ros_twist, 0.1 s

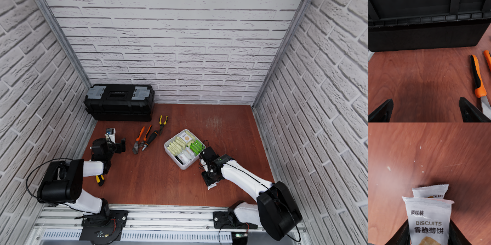R 183 -201 40, 11 5 -99, 45 -89 0, 43. L 394 337 74, 90 4 -43, 0 -100 -9, 89. Camera -114 -57 900, 61 0 -79, 1 -100 1

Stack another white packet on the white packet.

right_twist: {linear: {x: 0.000, y: 0.000, z: 0.000}, angular: {x: 0.00, y: 0.00, z: 0.00}}
right_gripper: {position: 0.042}
left_twist: {linear: {x: 0.009, y: -0.037, z: 0.014}, angular: {x: 0.00, y: 0.05, z: -0.07}}
left_gripper: {position: 0.085}
